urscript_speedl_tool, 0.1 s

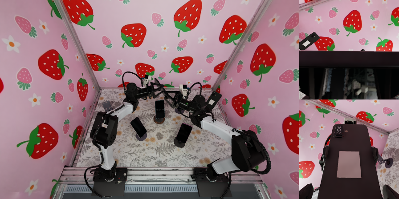R 105 556 482, -87 -9 48, 9 93 35, 96. L 74 544 532, 97 -14 18, -8 -94 -33, 72. Camera 888, 0 77 63, 100 0 0

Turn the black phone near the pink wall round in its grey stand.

speedl(in_tool([0.007, -0.026, 0.018, 0.10, 0.02, -0.08]), a=5) # right
rq_move(9) # right
speedl(in_tool([-0.001, -0.004, -0.001, 0.00, 0.00, 0.00]), a=5) # left
rq_move(94) # left
